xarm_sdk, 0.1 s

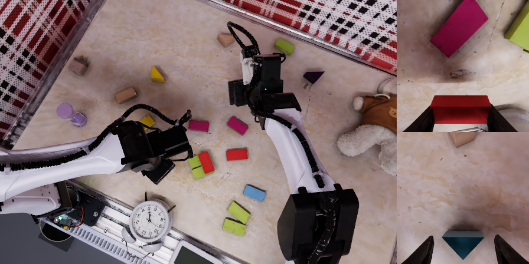R 501 -8 56, 45 33 -83, 58 -81 -1, 73. L 188 127 58, -1 0 -100, -31 -95 0, 60. Camera 162 -9 766, 21 9 -97, 42 -91 1
right.set_servo_cartesian([500.8, -8.2, 55.9, -179.3, -33.9, 35.3])
right.set_gripper_position(660)
left.set_servo_cartesian([188.0, 127.1, 57.9, -179.9, 0.5, -18.2])
left.set_gripper_position(537)

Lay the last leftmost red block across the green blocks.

right.set_servo_cartesian([500.9, -8.2, 56.0, -179.3, -33.9, 35.3])
right.set_gripper_position(663)
left.set_servo_cartesian([201.1, 90.1, 71.7, -179.7, 0.0, -29.5])
left.set_gripper_position(444)
